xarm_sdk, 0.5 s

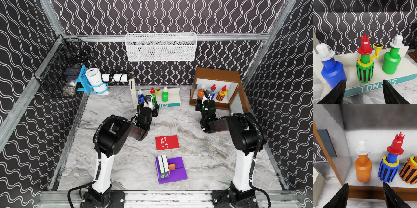R 538 -235 110, 97 -12 -22, -12 -99 -1, 56. L 506 91 113, 98 -14 -16, -15 -99 0, 62. Camera -122 51 888, 62 1 -78, 0 -100 -1
right.set_servo_cartesian([537.9, -235.3, 110.3, -178.1, -77.3, -8.8])
right.set_gripper_position(512)
left.set_servo_cartesian([505.8, 90.6, 112.6, -179.7, -80.7, -8.6])
left.set_gripper_position(565)

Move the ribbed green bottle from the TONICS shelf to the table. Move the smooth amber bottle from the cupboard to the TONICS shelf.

right.set_servo_cartesian([584.1, -233.6, 94.1, -177.4, -77.7, -9.7])
right.set_gripper_position(534)
left.set_servo_cartesian([545.1, 80.2, 93.9, -180.1, -81.7, -8.3])
left.set_gripper_position(567)
